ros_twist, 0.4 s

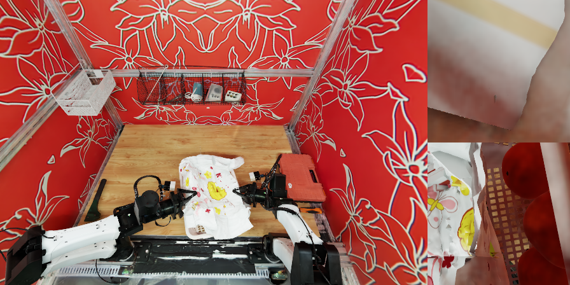R 210 -157 134, 30 91 -28, -12 -25 -96, 13. L 162 27 163, 44 -85 -29, 21 -21 95, 70. Camera -139 -67 871, 65 1 -76, 1 -100 0

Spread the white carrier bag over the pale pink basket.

right_twist: {linear: {x: 0.001, y: 0.001, z: -0.002}, angular: {x: -0.02, y: 0.03, z: 0.00}}
right_gripper: {position: 0.000}
left_twist: {linear: {x: -0.001, y: 0.001, z: 0.001}, angular: {x: 0.00, y: -0.01, z: 0.00}}
left_gripper: {position: 0.031}
